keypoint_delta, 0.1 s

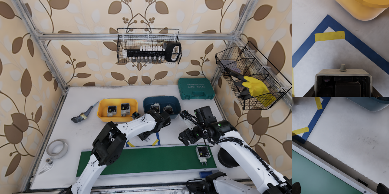R 226 716 371, -26 89 37, 82 0 57, 94. L -10 816 436, -35 87 34, 71 1 70, 59. Camera 867, 1 76 65, 100 -2 0

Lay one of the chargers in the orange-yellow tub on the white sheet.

R500500500496500497504500503 L502531501459501461518497519
